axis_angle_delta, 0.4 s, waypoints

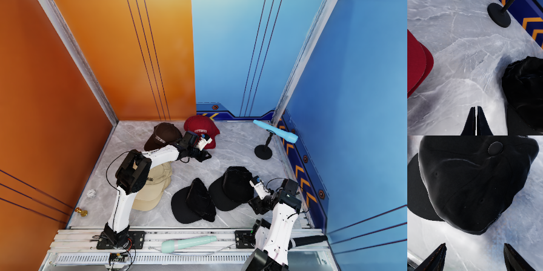R 152 -312 86, 43 29 -85, 49 -87 -4, 66. L 402 -98 76, 18 -76 -62, -74 -52 43, 4. Camera -134 -64 891, 65 0 -76, 0 -100 0

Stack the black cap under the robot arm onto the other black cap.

right position: 0.8 0.2 -0.6; rotation: 0.10 -0.75 0.65 5.9; gripper: 6.6
left position: 0.5 -2.0 -0.6; rotation: -0.50 -0.44 -0.75 5.1; gripper: 0.3
